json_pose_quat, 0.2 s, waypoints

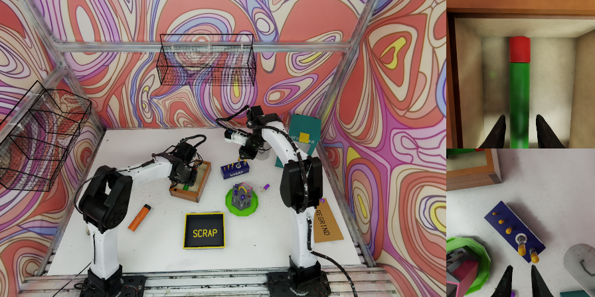R 453 -149 132, 16 31 -94, 90 -44 1, 22. L 397 87 37, 33 -10 -94, -30 -95 0, 30. Camera -124 -49 874, 64 -2 -77, -3 -100 0
{"right": {"position": [0.453, -0.149, 0.132], "rotation": [0.091, -0.835, -0.521, -0.153], "gripper": 0.022}, "left": {"position": [0.397, 0.087, 0.037], "rotation": [0.027, 0.973, -0.151, 0.172], "gripper": 0.030}}

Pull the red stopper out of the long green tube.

{"left": {"position": [0.394, 0.089, 0.023], "rotation": [0.025, 0.973, -0.152, 0.171]}}
